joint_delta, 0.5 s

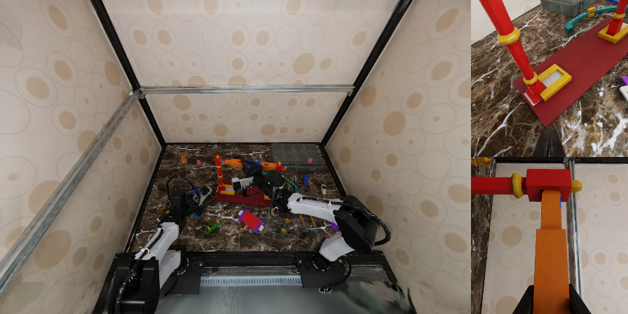R joints 47 90 48 43 10 -90, 355 21 277, 81 59 1, -1 -1 100, 26. L joints -2 56 16 5 35 32, 268 194 117, 64 -61 -47, -74 -65 -16, 0. Camera -126 71 897, 65 -2 -76, -2 -100 0

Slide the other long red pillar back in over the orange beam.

R500500500500500500487 L613826634635762610500
